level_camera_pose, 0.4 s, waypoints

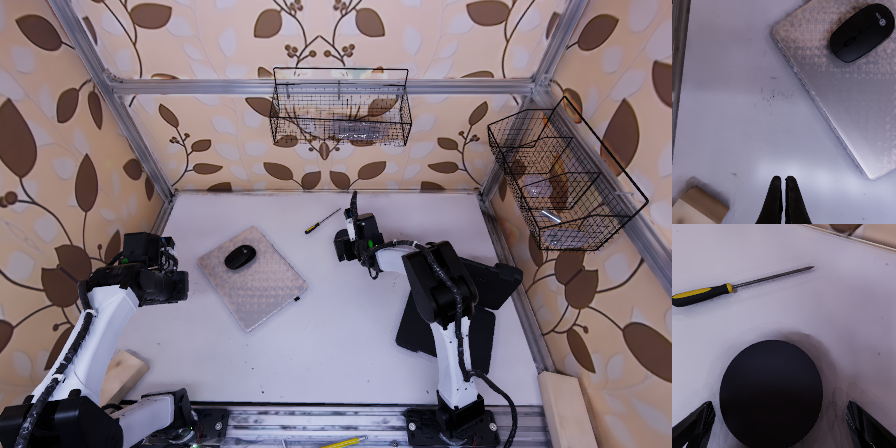R 38 863 632, -29 68 68, 92 0 39, 91. L -394 735 395, -7 91 41, 99 2 12, 0. Camera 893, -1 77 63, 100 1 0
R509716408471568568592500539091 L401684349493591541599502512000

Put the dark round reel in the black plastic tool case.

R507718412470566569592500540093 L401684349493591541599502511000
